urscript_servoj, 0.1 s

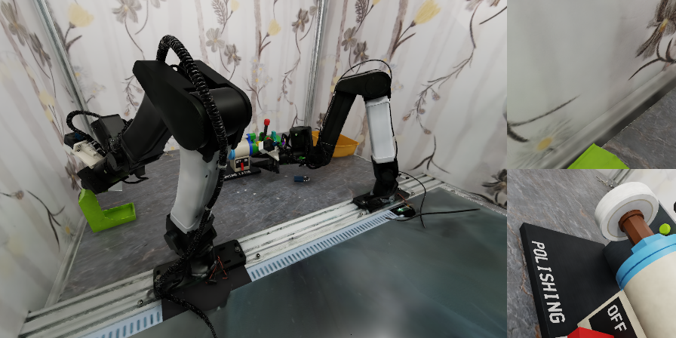R joints 43 110 30 69 -12 -41, 299 29 87, 55 81 -20, 72 -34 61, 33. L joints 32 68 29 8 -17 -11, 275 528 134, 55 67 -49, 77 -63 0, 22. Camera -328 326 430, 80 -37 -48, -42 -91 0
servoj([0.7548, 1.9221, 0.5291, 1.1991, -0.2062, -0.7097]) # right
rq_move(167) # right
servoj([0.5516, 1.1884, 0.5063, 0.1309, -0.3052, -0.1985]) # left
rq_move(197) # left

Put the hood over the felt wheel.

rq_move(164) # right
servoj([0.5455, 1.1766, 0.5130, 0.1145, -0.2968, -0.1951]) # left
rq_move(255) # left
